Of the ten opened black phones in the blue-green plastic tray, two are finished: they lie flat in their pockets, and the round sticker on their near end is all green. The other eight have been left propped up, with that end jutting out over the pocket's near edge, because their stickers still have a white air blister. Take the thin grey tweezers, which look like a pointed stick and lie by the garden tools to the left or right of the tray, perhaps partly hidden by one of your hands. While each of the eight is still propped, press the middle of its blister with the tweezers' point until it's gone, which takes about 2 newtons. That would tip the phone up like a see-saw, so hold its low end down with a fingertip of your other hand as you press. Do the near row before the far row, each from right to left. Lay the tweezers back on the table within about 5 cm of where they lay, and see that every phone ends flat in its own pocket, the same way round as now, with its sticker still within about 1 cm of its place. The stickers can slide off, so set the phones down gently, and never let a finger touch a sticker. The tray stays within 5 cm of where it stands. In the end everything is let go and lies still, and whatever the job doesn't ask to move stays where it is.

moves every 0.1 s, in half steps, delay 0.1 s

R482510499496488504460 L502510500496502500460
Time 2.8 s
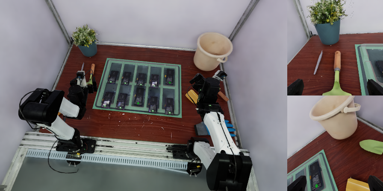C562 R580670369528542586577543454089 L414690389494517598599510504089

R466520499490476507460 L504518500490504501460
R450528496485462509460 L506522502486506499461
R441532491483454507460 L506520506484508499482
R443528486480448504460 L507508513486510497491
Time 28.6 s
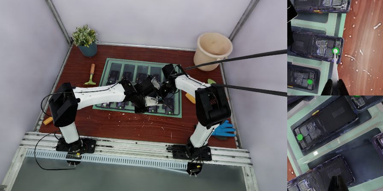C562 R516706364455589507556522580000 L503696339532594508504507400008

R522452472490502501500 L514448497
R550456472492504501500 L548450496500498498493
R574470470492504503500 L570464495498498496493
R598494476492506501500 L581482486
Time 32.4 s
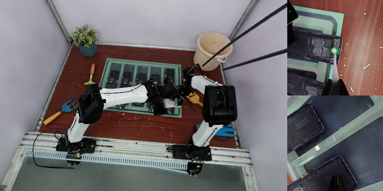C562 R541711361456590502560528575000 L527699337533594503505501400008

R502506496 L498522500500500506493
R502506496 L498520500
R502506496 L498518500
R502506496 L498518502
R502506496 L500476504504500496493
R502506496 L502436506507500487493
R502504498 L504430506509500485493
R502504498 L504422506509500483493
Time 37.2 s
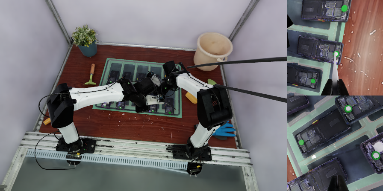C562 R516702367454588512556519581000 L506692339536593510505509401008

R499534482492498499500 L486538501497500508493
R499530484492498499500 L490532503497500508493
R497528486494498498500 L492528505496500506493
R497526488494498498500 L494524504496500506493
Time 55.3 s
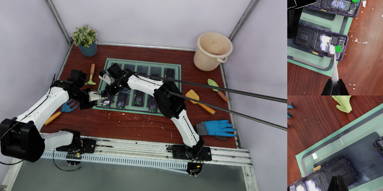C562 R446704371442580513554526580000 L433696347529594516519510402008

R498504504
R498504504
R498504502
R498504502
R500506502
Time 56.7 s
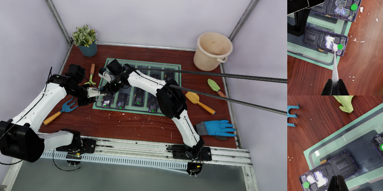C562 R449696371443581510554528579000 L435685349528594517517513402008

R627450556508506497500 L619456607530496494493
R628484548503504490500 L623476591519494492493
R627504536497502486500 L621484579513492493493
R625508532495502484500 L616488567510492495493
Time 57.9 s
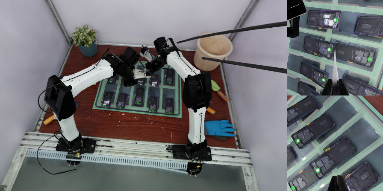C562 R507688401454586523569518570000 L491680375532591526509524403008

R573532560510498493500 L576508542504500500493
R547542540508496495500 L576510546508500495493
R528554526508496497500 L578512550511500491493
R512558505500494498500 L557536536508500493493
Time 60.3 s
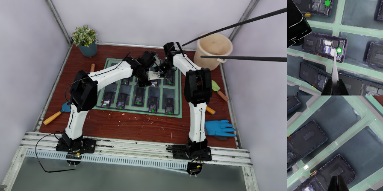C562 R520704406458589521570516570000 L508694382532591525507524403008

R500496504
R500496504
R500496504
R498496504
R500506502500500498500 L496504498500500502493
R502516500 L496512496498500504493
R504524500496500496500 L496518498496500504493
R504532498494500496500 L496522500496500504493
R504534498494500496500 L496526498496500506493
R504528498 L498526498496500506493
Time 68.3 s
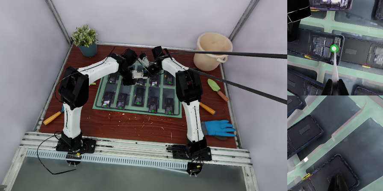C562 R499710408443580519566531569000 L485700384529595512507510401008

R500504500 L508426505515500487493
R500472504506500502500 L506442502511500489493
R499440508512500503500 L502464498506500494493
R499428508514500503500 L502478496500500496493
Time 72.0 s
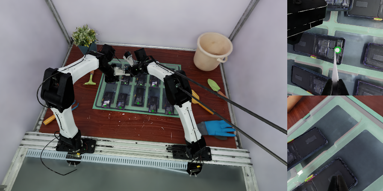C562 R474707411441574533568523570000 L461697388531594514505513401008

R503486492496498498500 L493490487494500502493
R507482481492498497500 L488482475488500505493
R514462473486494499500 L490458479490500505493
R522436468486492501500 L497430492498498504493
R546420468486490505500 L537426511508498501493
R570416468487488507500 L570436519512496499493
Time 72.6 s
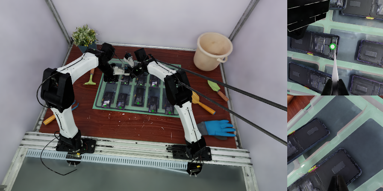C562 R476707407442577526567527569000 L461693386530595511505510401008

R593430481490492505500 L603456514512496497493
R605458488490494499500 L620478515510492495493
R592488497494494496500 L608500516506490494493
R573502504500492496500 L596506525507488491493
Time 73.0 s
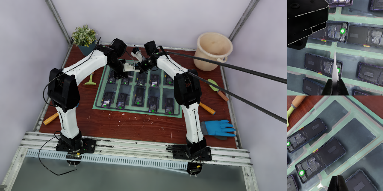C562 R489696408441577525567529569000 L478686387534593515502515401008

R547518508502492498500 L556522518506488494493
R531530514504494498500 L527538510502488498493
R517536509 L502536504500490502493
R510546505 L494536500496492504493
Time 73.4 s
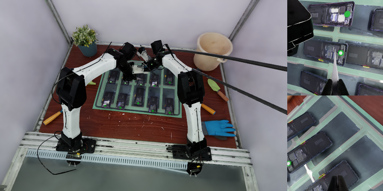C562 R497698410442578525567527570000 L488691386536592514504514401008

R508550499496496498500 L492524505498494504493
R510550497492498499500 L492520503498494506493
R510546495492498499500 L492518499498496506493
R511544493490498499500 L490516499498496506493
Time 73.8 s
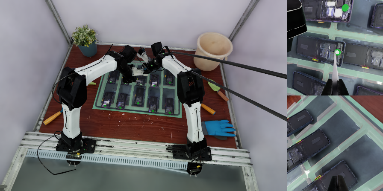C562 R497701410443578525566526571000 L487695385535593513505512401008

R511540493490498499500 L490514501498494506493
R510534495492498499500 L492510505500494504493
R510532495492498499500 L492506507500496504493
R510530495492498499500 L492506507500496504493
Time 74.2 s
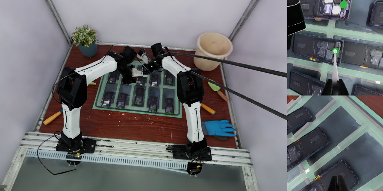C562 R497702410443578525566526570000 L486696384534593512505510401008

R510530495492498499500 L494504506500496504493
R510530495492498499500 L496506504
R510524495492498499500 L496504504
R506512496 L496500504
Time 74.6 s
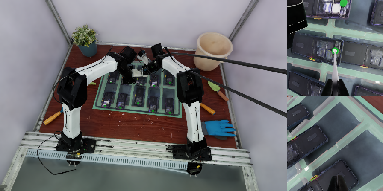C562 R498705409443579523566527570000 L486697384533594511506510401008

L498498504
R496492500 L498496502
R496490502 L500496502
R496492502 L500496502
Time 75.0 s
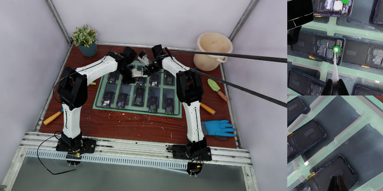C562 R498707409444580521566528570000 L486697385532594512507511401008

R498496502 L502496500
L502496502
hold
hold
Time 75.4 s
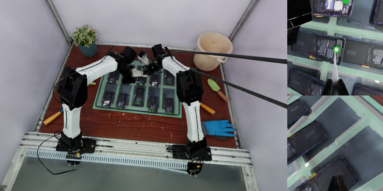C562 R498706409443580521566528570000 L486697385532594512507511401008

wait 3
R502510498 L500506496
R504520498496500496500 L500508494496500500493
R504526496496500496500 L500512494
R504530496494500496500 L498516494
R504528496496502496500 L500516494494500500493
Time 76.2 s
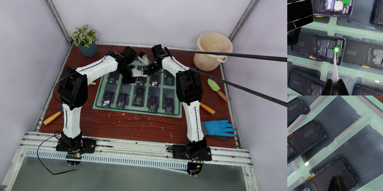C562 R498708409443580520566529570000 L486697385532594512507510401008

R504524496 L500516494
R504518498 L500518494496500502493
R504516498498502496500 L500514496
R504516498 L500516496496500502493
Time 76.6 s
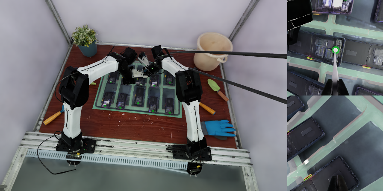C562 R498709409444580519566529569000 L486699385531595511507509401008

R504516498 L498520496
R506514500 L498524496494500502493
R506512500 L498520496
R506512500 L498518496
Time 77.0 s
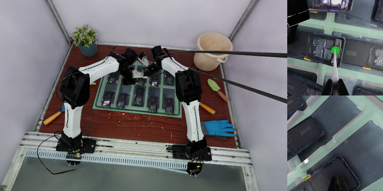C562 R498710408444581519566530569000 L486701385530595509507508401008

R506512498 L500518494
R506512498 L502478498504500496493
R504512498 L502438502511500491493
R504510498 L502430502513500489493
R502506498 L502424502515500489493
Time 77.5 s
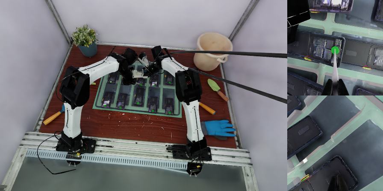C562 R499710409445581519566529569000 L486700385530595510507508401008

R500478500504500502500 L502440502511500491493
R498452504508500505500 L502464500508500493493
R498448504510500505500 L500484500504500498493
R498444502510500505500 L500492498502500498493
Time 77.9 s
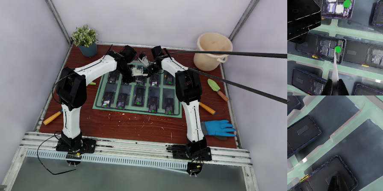C562 R499711409445581520567528569000 L486695385533594513507512401008

R496444502510500505500 L500494498
R496442502508500505500 L500498498500500498493
R496444504508498505500
R496446504508498505500
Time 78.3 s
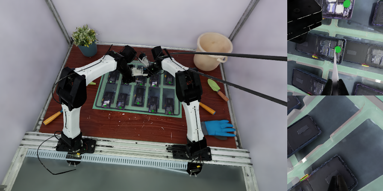C562 R499711409445581520567528569000 L486695385533594513507512401008

R494444502508498505500
R494444504508500505500
R494444504508500505500
R494444504508500505500
R496448504508498505500
R494458504506498504500
R496476502
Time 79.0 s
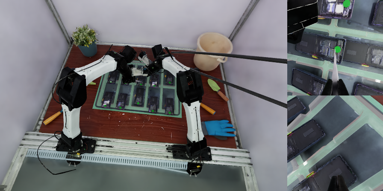C562 R499706409444580522566527570000 L486695385533594513507511401008

R496492502 L500496500
L502494500
L502494500
L500494500
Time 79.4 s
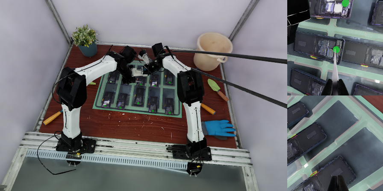C562 R499704409444580523566527570000 L486696385533594513507511401008

L500494502
R498504500 L500492502
R498504500 L500492500
R500506500 L500494500
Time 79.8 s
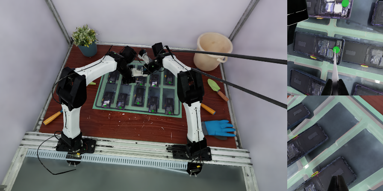C562 R499703409444579523566527570000 L486696385533593513507511401008

R500506500 L500496500
R500506500
R500506500
R500506500
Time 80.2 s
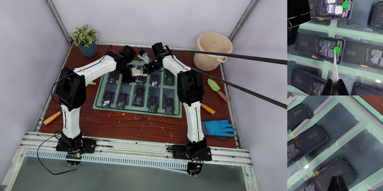C562 R498703409443579523566527570000 L486695385534593513507512401008

R501490508504502500500 L498490496498500502493
R501476514508502499500 L497480492496502502493
R477458536520506502500 L477466494498502498493
R454444556532508503500 L460452499504502496493
R422446558537512507500 L430446507508504493493
R391452549535512509500 L405452511512504495493
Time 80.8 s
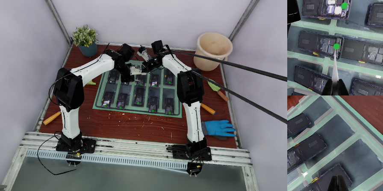C562 R496698414443576530566522572000 L483690384535593514507512401008

R386482525521510510500 L399478516510506501493
R395506512511510509500 L407500517508508505493
R428540502498510506500 L435530517505510508493
R452560496492508503500 L453550516501508508493
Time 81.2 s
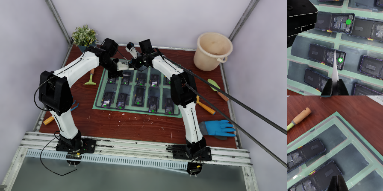C562 R477692415438569538565517574000 L467685388536591520509518402008

R477566494490508501500 L475556510498508506493
R491568491488506499500 L489556507496506506493
R499562490490506497500 L494554502494506506493
R499564488490504495500 L494556498490504507493
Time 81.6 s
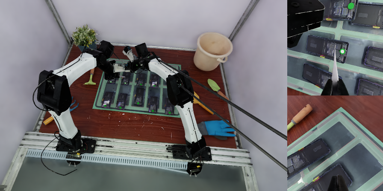C562 R474698414438570536566521573000 L462689389534592520507518402008

R501560488490504495500 L493552492489504507493
R501556488490502495500 L491546491489502507493
R501548488492502495500 L491536493490502505493
R499544490492502497500 L494532494492502505493
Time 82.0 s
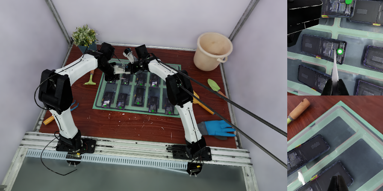C562 R474701413439571535566522572000 L462693388533593517506516402008

R499542490492502497500 L494530496492502505493
R499542490492502497500 L494530496492502505493
R499542490494502496500 L494530496492502505493
R499542490494502496500 L494530498492502505493
R499536492494502496500 L496526498494502504493
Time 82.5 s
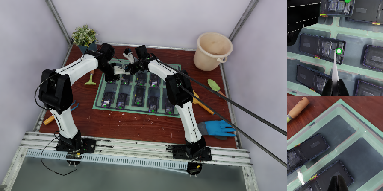C562 R474702413439572534566522571000 L462694388533593516506515401008

R498522496 L496516498
R496504500 L498504498
R498494502
R500492504
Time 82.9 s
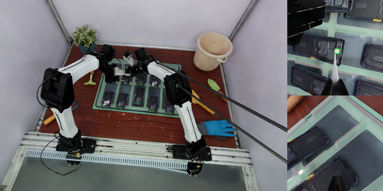C562 R474707411440574532567524571000 L462697388532594514505513401008

R502494504
R502494502
R502494502
R502494502
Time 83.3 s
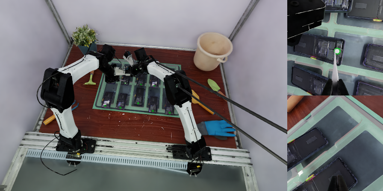C562 R474707412441574533567523570000 L462697388532594514504513401008

R500494502
R500494500
R500494500
R500506498498500500500 L496504496498500502493
R500516494496500498500 L492506497498500504493
R502520494 L494510496496500504493
R502526494494500498500 L494512496
R502530494494500496500 L496514498
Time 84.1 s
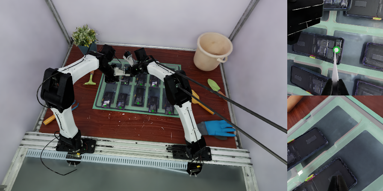C562 R474707411441574533567523570000 L461697387531594514504513401008

R500532494494498496500 L498516498496500504493
R500532494494498496500 L500518500
R500532494494498496500 L502516502496500500493
R500526496 L502516500
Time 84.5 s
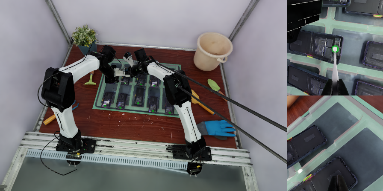C562 R474709411441574532568523570000 L461699387529595512504511401008

R500520496 L502518500496500500493
R500518496 L502520500494500500493
R500518496 L502520502
R500518496 L504514502
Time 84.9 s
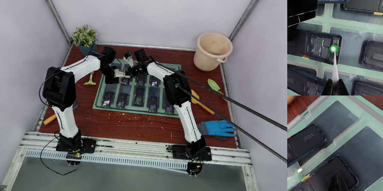C562 R474709411441575532568524570000 L460701386529595510504510401008

R500518496 L504512502
R500518496 L504474506508500495493
R502516494 L507438510517500493493
R502512494 L505430508519500492493
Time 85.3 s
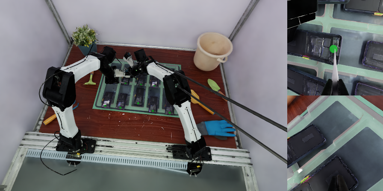C562 R474710411441575531567524570000 L460700387529595511504510401008

R502504494 L505428508519500492493
R500468498504500504500 L504446502514500495493
R498434502510500505500 L502466498506500498493
R496422502511500507500 L502474496
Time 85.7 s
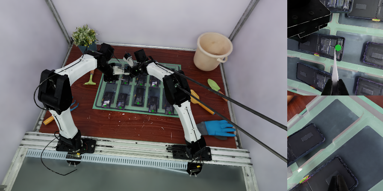C562 R474711411441575531567524570000 L461693387532593517505516401008

R498412502513500509500 L504470498502500498493
R498414500511500507500 L498462504506504494493
R500418500511500507500 L493452511511506491493
R503414510514504505500 L473446516517508489493
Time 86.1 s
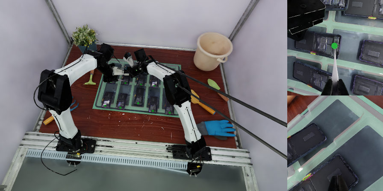C562 R474709411442575530567524570000 L459694386531594515504514401008

R504406520518506503500 L461442519523512486493
R487402539532510498500 L445448518525516488493
R470396556546512492500 L437460515523518490493
R438400553553506490500 L441476519522520494493
